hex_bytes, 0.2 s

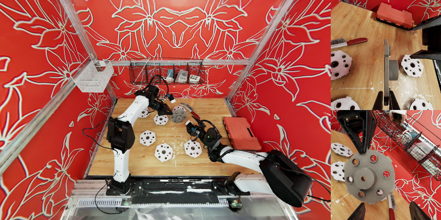R 155 584 400, -47 5 88, 67 -64 39, 60. L 33 576 458, 80 60 -4, 12 -22 -97, 6. Camera 791, -1 76 64, 100 1 0

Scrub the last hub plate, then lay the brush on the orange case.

6DE87D88E87174E8DB6397A07DE6E187C7C2910FFF
